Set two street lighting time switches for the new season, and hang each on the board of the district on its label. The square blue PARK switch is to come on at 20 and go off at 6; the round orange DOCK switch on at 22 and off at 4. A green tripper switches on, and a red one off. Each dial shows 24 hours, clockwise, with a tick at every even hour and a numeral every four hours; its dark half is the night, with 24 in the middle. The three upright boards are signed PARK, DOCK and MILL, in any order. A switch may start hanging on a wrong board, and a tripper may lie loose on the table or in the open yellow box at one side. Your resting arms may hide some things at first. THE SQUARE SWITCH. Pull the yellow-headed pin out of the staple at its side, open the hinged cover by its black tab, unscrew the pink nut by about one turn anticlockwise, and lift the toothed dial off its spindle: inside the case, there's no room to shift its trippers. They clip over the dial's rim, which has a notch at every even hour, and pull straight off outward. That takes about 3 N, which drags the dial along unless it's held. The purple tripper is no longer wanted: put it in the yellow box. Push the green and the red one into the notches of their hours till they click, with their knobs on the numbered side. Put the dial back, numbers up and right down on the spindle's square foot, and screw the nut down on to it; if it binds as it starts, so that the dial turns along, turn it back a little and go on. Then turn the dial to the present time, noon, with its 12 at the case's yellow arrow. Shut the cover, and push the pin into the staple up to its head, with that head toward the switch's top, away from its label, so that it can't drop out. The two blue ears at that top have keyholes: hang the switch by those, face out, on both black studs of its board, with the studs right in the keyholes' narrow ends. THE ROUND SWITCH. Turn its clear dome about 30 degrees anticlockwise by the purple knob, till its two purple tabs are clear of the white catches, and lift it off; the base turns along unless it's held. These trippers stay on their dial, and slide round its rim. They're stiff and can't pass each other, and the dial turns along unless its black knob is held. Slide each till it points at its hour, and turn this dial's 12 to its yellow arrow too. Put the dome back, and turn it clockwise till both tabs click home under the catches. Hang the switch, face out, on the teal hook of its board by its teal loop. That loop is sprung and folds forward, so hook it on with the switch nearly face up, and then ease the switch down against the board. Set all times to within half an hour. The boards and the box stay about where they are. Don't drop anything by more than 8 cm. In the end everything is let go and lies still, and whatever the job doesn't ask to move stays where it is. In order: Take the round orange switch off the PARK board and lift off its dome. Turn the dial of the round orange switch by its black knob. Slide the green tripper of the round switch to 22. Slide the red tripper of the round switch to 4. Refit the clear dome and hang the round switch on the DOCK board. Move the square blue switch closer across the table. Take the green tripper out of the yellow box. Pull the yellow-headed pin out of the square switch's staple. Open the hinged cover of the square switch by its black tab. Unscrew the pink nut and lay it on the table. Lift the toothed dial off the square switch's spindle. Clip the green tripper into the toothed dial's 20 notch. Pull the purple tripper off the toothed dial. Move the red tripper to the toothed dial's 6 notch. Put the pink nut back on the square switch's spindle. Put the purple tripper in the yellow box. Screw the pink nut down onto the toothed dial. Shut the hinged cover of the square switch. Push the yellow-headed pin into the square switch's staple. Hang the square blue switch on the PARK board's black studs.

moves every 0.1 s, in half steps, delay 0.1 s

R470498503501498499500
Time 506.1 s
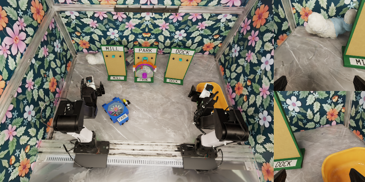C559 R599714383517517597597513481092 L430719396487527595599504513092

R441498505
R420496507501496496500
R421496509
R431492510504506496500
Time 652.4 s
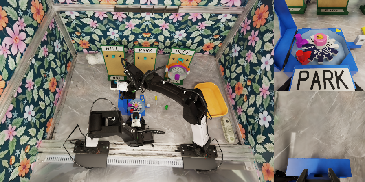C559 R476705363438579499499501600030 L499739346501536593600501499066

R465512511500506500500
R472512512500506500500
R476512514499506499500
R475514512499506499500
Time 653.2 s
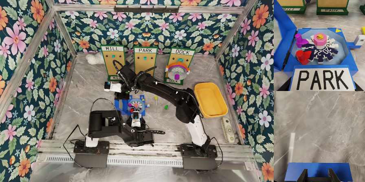C559 R468708363440580499499500600030 L499739346501536593600501499066

R481514512500506500500
R488510513500508500500
R493508513500506500500
R493508513500506500500
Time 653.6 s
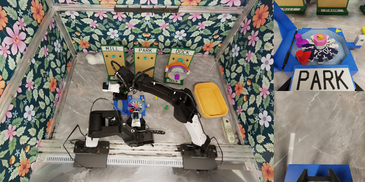C559 R466708363440580499499500600030 L499739346501536593600501499066

R495508514500506500500
R496508513499506501500
R496506513499506501500
R496506510
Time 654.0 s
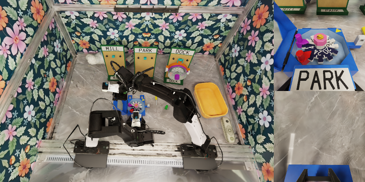C559 R465709363440580499499500600030 L499739346501536593600501499066

R496504507
R500502506
R502502507
R503502506
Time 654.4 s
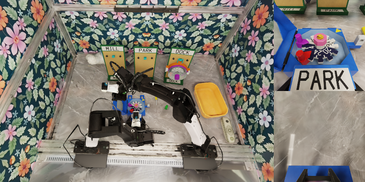C559 R465709363439580499500500600030 L499739346501536593600501499066

R503500506
R503500506
R504500504
R504500504
R504500504
R504500504
R503500503
R503500503
R503500503
R503500503
R503500503
R503500503
R503500503500502500525 L500500500500500500527
R503500503500502500525 L500500500500500500527
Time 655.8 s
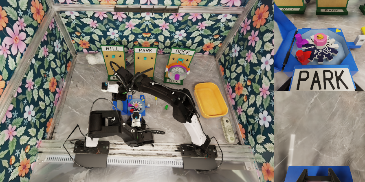C559 R465710364439579500501501600035 L499740346501536593600501498067

R500498497501496499515 L500500500500500500524
R491494478503490500500 L495492506506496497500
R491494478503488500500 L495490509507496495500
R491494478503490500500 L495490509507496495500
